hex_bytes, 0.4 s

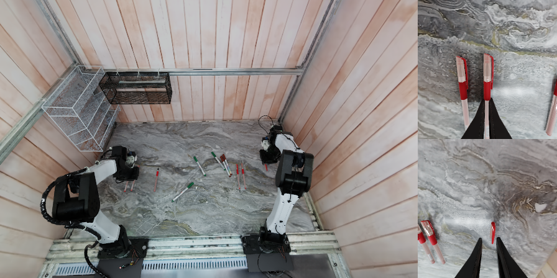R 315 844 514, -3 100 7, 100 2 5, 24. L -401 870 441, 2 97 25, 100 -2 0, 8. Camera 889, 0 78 63, 100 0 0

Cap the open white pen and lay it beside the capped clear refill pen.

8057F57FA80D7F37F4C028047FE80080280C80FFFF
